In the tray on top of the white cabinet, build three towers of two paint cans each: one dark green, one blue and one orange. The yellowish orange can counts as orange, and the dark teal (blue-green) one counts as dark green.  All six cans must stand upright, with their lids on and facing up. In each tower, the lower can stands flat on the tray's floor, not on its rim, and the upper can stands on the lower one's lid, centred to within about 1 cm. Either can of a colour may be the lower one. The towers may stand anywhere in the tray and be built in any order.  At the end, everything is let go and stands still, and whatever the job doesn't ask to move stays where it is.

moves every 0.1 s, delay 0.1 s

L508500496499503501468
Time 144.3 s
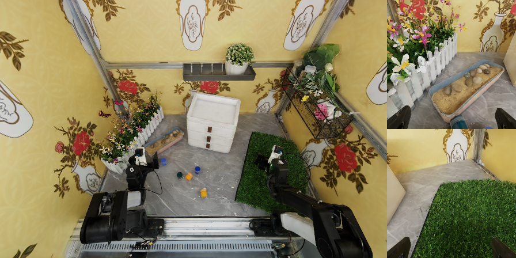C550 R599692368521534592596509475094 L436688369502516599600500498094

L515499492497507502468
L523500490494516505484
L527503489491523508500
L531511490486533511500
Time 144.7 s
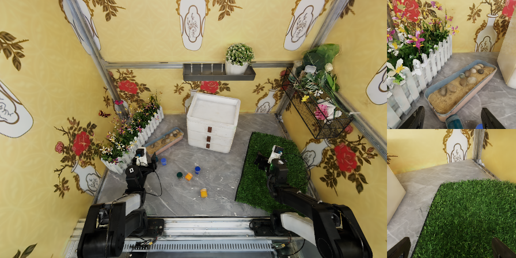C550 R599692368521534592596509475094 L440686367508516598600502491062

L532513492484539513500
L537513490484545514500
L543515485485549513500
L547519479486551510500
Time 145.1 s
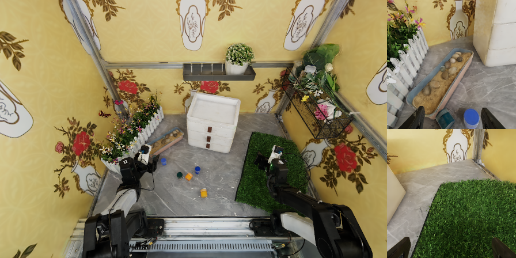C550 R599692368521534592596509475094 L446686367536532588590512459062

L548519474488552508500
L550519465490552503500
L551518459492552500500
L546520448492547494500
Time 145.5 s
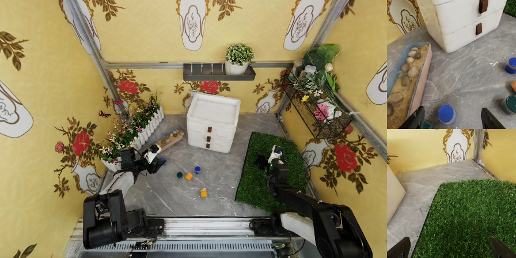C550 R599692368521534592596509475094 L457692364566547558561511421062

L540521440492542489500
L529518444494530488500
L522514452497520488500
L516506469500512490500
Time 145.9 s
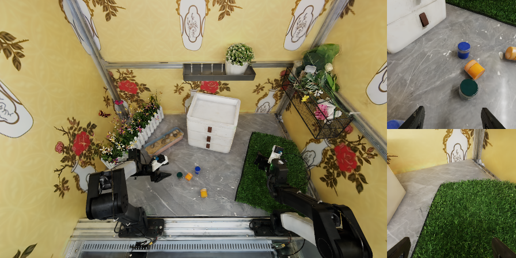C550 R599692368521534592596509475094 L467702350584549525528501404062

L514504478500507491500
L511500488499505493500
L509497491499503493500
L507495494499502494500
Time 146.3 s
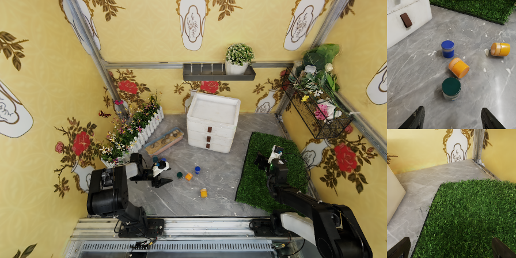C550 R599692368521534592596509475094 L469705345587546520522501402062

L507494494499502494500
L506495494498502494500
L507495494498502494500
L505496494498501495500
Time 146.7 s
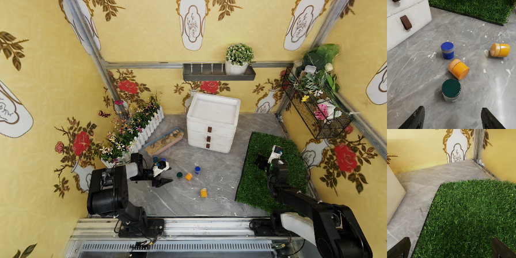C550 R599692368521534592596509475094 L469704345587545520521502402062

L504497495498501496500
L502498496498501498500
L501499498
hold
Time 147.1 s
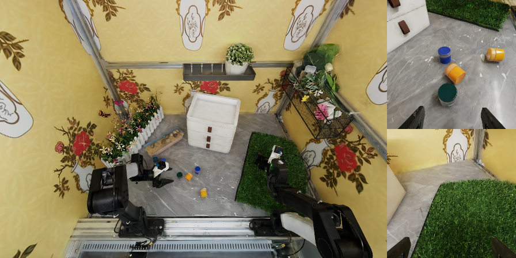C550 R599692368521534592596509475094 L470704344589541518520500402062

hold
hold
L499500502
L499499502
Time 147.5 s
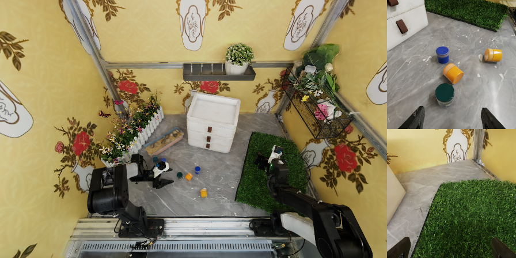C550 R599692368521534592596509475094 L471704343589541517520498402062

L499499502
L499500502
hold
hold
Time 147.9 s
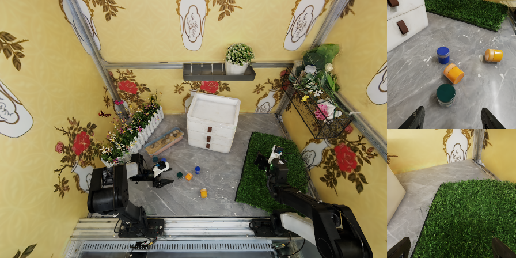C550 R599692368521534592596509475094 L471703344589541517519499402062

hold
L504506504
L508512506500499500500
L516522510
L520530512500497500500
L520529514501496501500
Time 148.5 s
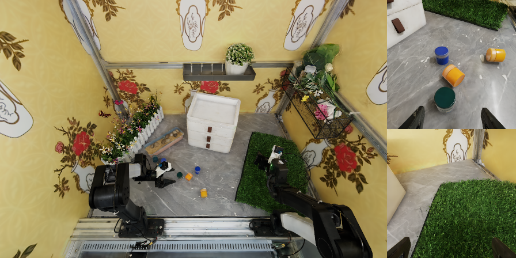C550 R599692368521534592596509475094 L474707344590541515518497402062

L516524518503495501500
L511516520505495502500
L508513518505495502500
L505508514504495502500
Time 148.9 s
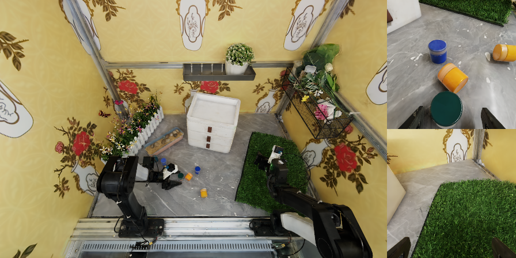C550 R599692368521534592596509475094 L481715346590541514518495402062

L503507510504496501500
L500504507503496501500
L499503505502497502500
L498502503502497502500
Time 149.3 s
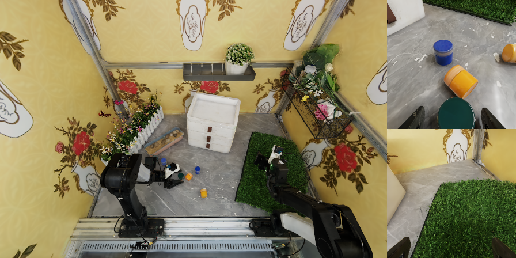C550 R599692368521534592596509475094 L482717348590540517520497402062

L498502502502498502500
L498502502502498502500
L498502502502498502500
L499502501
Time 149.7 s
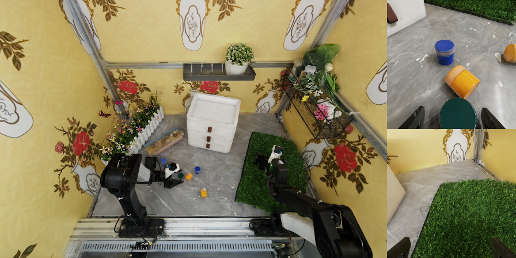C550 R599692368521534592596509475094 L482717348590541518520498402062

hold
hold
hold
hold
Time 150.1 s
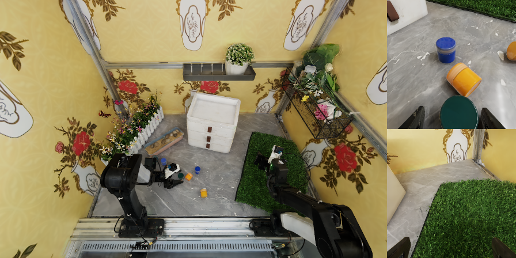C550 R599692368521534592596509475094 L482718349589542519522499402062

hold
hold
L500500499499500500460
L500499500500500500460
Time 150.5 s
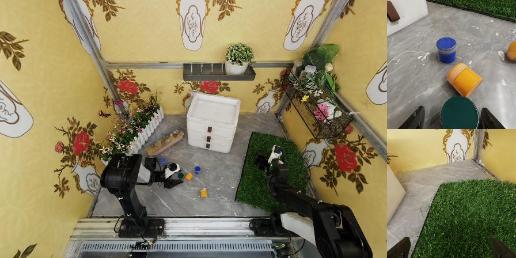C550 R599692368521534592596509475094 L482718349589542520522499402052

L500499500500500500460
L500500499499500500469
L500500500499500500469
L500500500499500500469
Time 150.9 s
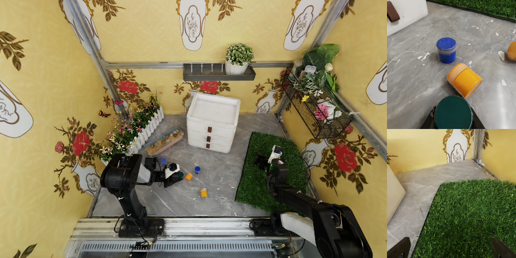C550 R599692368521534592596509475094 L482718349589542520522499402031

L499490500
L498481500
L500463505501499501490
L502451511502499502490
L510441519502496503490
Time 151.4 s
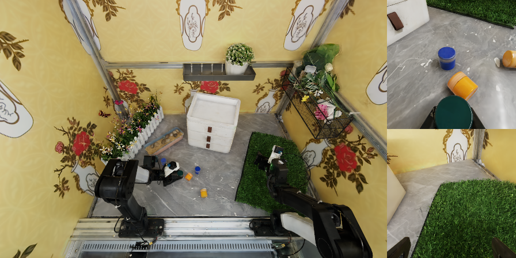C550 R599692368521534592596509475094 L482710349588542521522501403031

L518438523500493505490
L524440527497488505490
L525441533495484506490
L524442539494479505490
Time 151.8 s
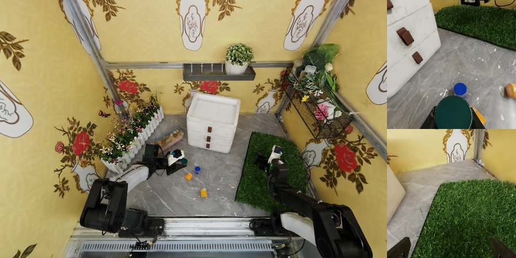C550 R599692368521534592596509475094 L489688356586543527525510404031

L523442543495476504490
L521441545496472503490
L520439547496470502490
L517439551496466500490
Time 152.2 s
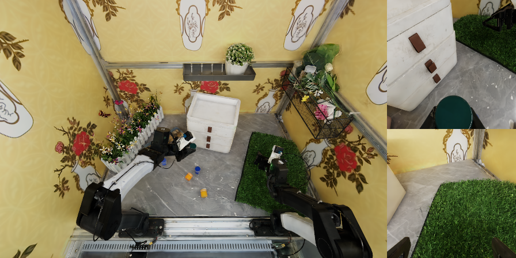C550 R599692368521534592596509475094 L500667366579546541541510409031

L515443554496464499490
L510450560495461498490
L507452564496459497490
L504465574497456495490
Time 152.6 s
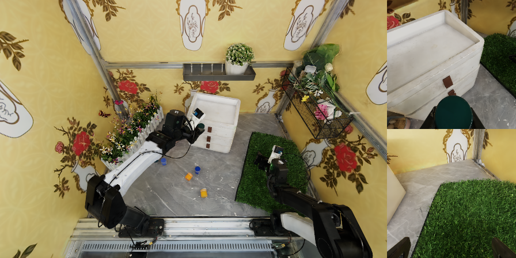C550 R599692368521534592596509475094 L509646380565546561566508425031

L503478580498454494490
L501499577499459494490
L499513571500464495490
L496517555501475496490
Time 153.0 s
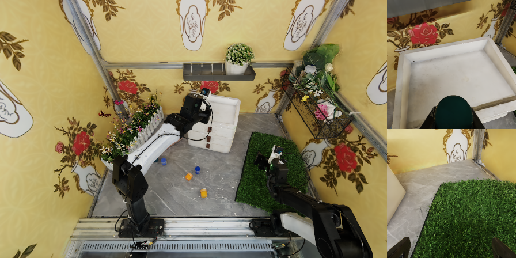C550 R599692368521534592596509475094 L515639402540545580589503454031

L497511545502484497490
L498501531504491497490
L498493525505494497490
L497492518505495498490
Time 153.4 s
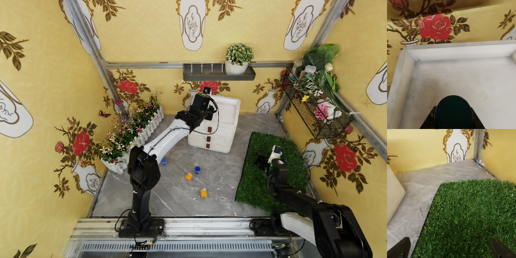C550 R599692368521534592596509475094 L517646412530547583594501466031

L496492516505496498490
L496495514504496499490
L496496514504496499490
L496496514504496499490
L496496514504496499490
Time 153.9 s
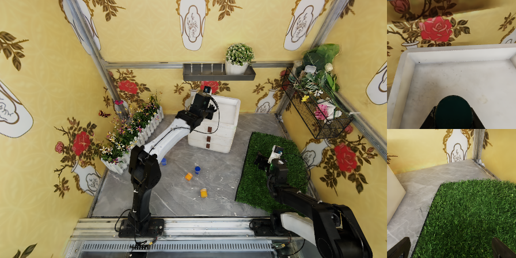C550 R599692368521534592596509475094 L517646413529546584594501467031

L496496512504497499490
L496494509503497498490
L498493505503498498490
L500494503
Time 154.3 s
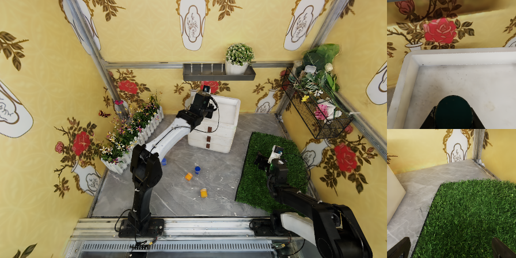C550 R599692368521534592596509475094 L516646416527544586595501469031

L501497501
hold
hold
hold
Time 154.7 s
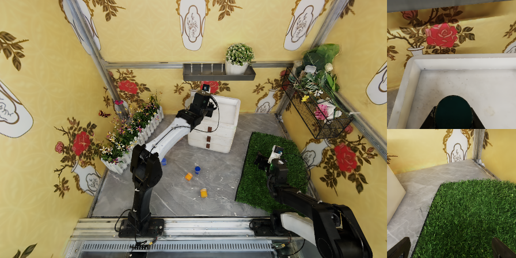C550 R599692368521534592596509475094 L516644417527542587595500470031

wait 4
L501501507
L502502514
L503506523
L501514526499500501490
L501525521
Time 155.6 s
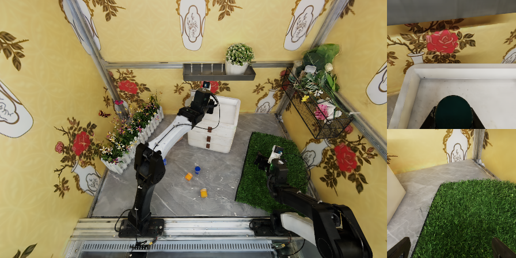C550 R599692368521534592596509475094 L517643422526539588596499472031

L501532515497501502490
L502529508
L503526504
L502523502
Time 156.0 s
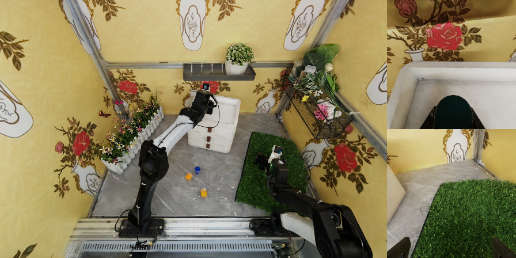C550 R599692368521534592596509475094 L517651427525542588596500473031

L502518501
L501510501
L501507500
L501505500
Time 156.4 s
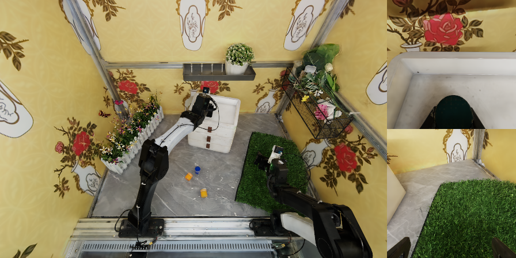C550 R599692368521534592596509475094 L517656428525542587596500473031

L500505499
L500505499
L500505499
L500506498
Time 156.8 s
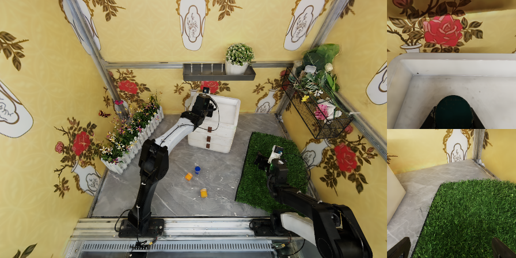C550 R599692368521534592596509475094 L517656428525541588596499473031

L500505498
L499502499
hold
hold
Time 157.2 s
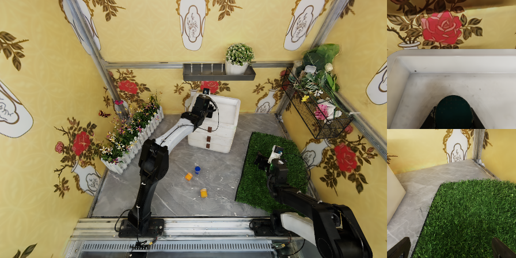C550 R599692368521534592596509475094 L517657428526542587596500471031

hold
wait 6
L499499499500500500521
L499499499500500500521
L500499499500500500519
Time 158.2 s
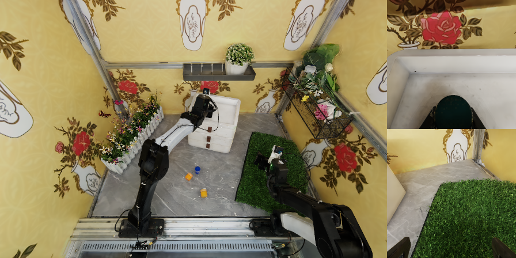C550 R599692368521534592596509475094 L517658428526542587596500471041

L500496499
L501495499
L501495499
L500486495
L498477492
L493464477500499499500
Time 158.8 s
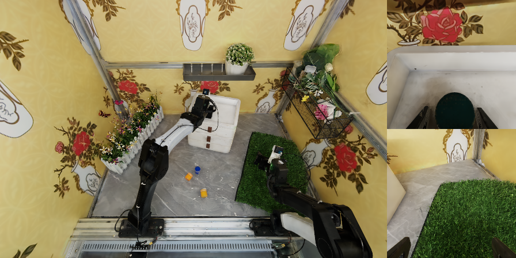C550 R599692368521534592596509475094 L517658427526543587596501471051

L489454464499498499500
L480457444492494498500
L471471430485489499500
L464500423477486500500
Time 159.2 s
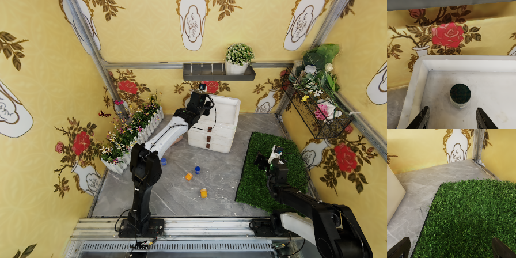C550 R599692368521534592596509475094 L511643417525543587596498474051

L457526423472485502500
L447549430467483503500
L442559435466482504500
L439563443466482503500
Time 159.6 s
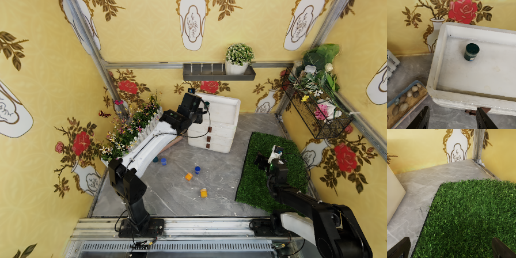C550 R599692368521534592596509475094 L498642393516561578599493486051

L435564449466482502500
L434565458465483501500
L436566463465484500500
L440569470464486498500
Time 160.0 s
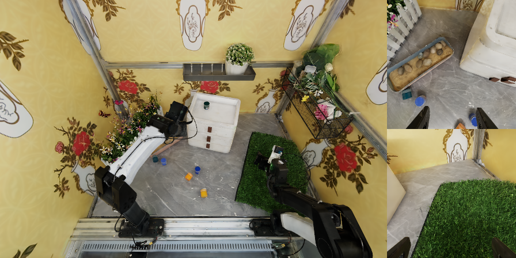C550 R599692368521534592596509475094 L476658380502582557600494506051

L442571474464488497500
L446572483463490496500
L449578489461492495500
L458577493463494495500
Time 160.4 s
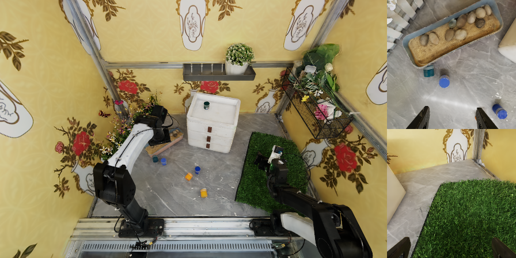C550 R599692368521534592596509475094 L454676375497596528597496526051

L465567496467496494500
L478548499478499494500
L485537499485500495500
L494527496489501497500
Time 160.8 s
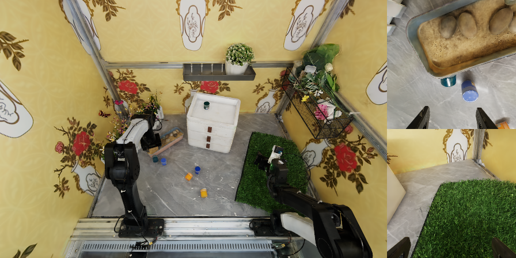C550 R599692368521534592596509475094 L441696376500600500594500534051

L498522496492502498500
L501517496493501499500
L501514496494501499500
L501514494493500500500
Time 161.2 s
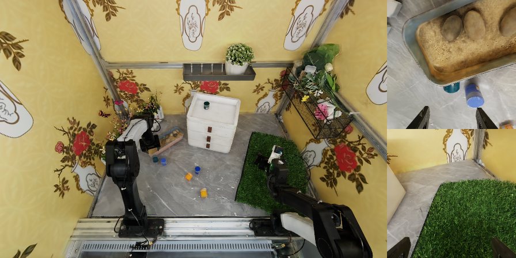C550 R599692368521534592596509475094 L440699377502600498595499532051

L500514493493500500500
L500514493493500500500
L500514493493500500500
L500512493493500500500
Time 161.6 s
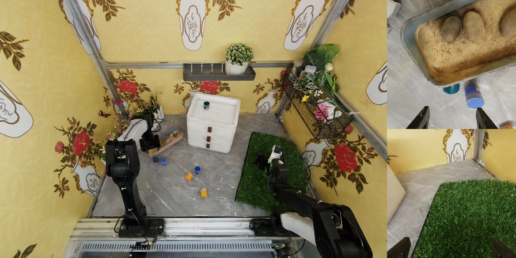C550 R599692368521534592596509475094 L440700377502600497595499532051

L500507495495500500500
L500501496
L500498497
L500497499
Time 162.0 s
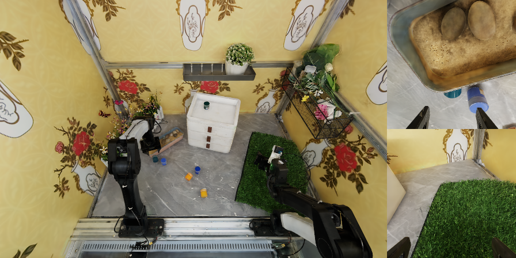C550 R599692368521534592596509475094 L440703376502600492595501532051

L500497500
L500498501
hold
hold
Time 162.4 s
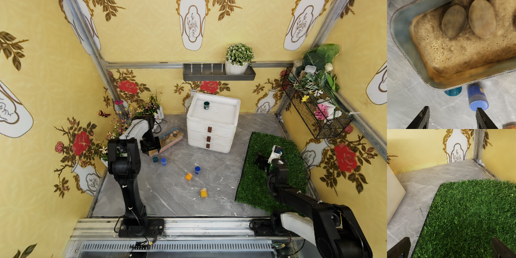C550 R599692368521534592596509475094 L440703375502600492595501532051

hold
L500503499507500500491
L501506496513499500491
L501511495522498500495
L501508502532498500500
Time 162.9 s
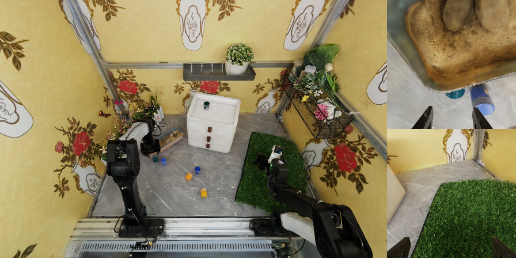C550 R599692368521534592596509475094 L440706372502600493595501532043

L501508513537498500500
L502510522537497500500
L502511529529498499500
L502511531521498499500
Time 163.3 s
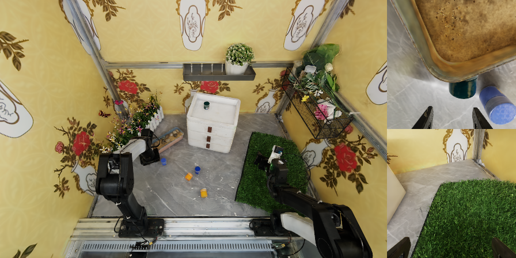C550 R599692368521534592596509475094 L440713366502599516594493533043

L502506530516499499500
L502508523511499499500
L502510513507499499500
L503509508505499499500
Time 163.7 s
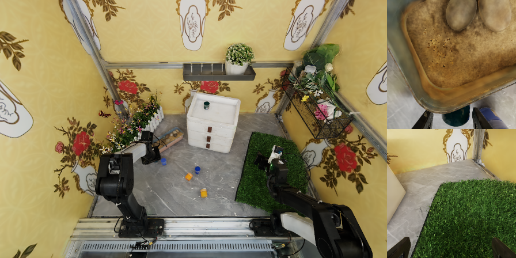C550 R599692368521534592596509475094 L440715372502596528594489532043

L503506506504499499500
L502504505504499499500
L502504504503499499500
L502503503
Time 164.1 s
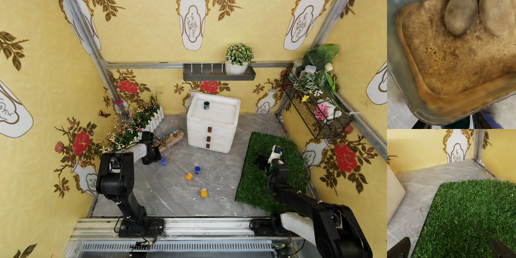C550 R599692368521534592596509475094 L440716373502595530594488532043

L503503503
L503503503
L502503502
L501502502
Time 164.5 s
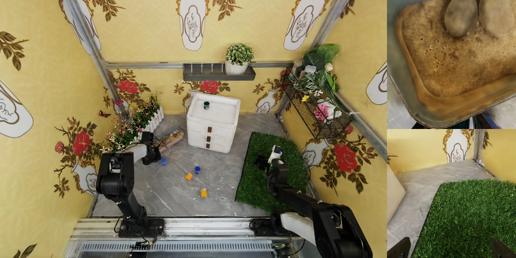C550 R599692368521534592596509475094 L440717374502595531594487533043

hold
hold
hold
hold
